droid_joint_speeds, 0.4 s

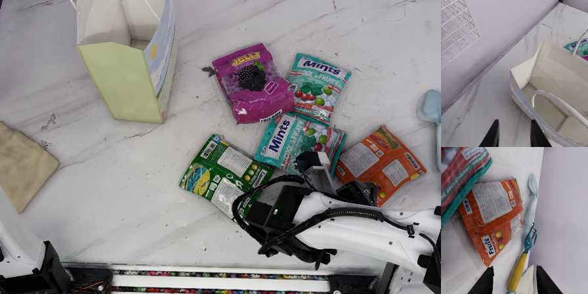R joints 63 91 41 -76 53 52, 171 -249 92, 55 -68 -50, 18 -48 86, 44. L joints 10 118 138 -76 42 48, 477 276 326, 53 -58 -63, -76 -64 -5, 28. Camera -2 -4 788, 35 1 -94, 3 -100 0

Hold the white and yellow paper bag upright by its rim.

[-0.07, 0.23, -0.21, 0.52, 0.04, -0.10, 0.55, 0.00, -0.64, -1.39, 1.27, 0.32, -0.36, 0.70]
